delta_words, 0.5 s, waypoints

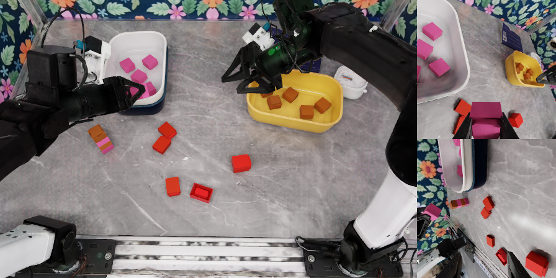R 54 524 431, -74 67 2, 67 74 3, 51. L -163 517 403, 58 54 62, 79 -56 -25, 31. Camera 701, -1 88 48, 100 1 0

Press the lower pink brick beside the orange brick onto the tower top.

R right 103 down 29 near 31 tipaway 28 ccw 10 tipright 39 open 1 L left 81 down 44 near 47 tipnear 40 ccw 26 tipleft 17 close 31
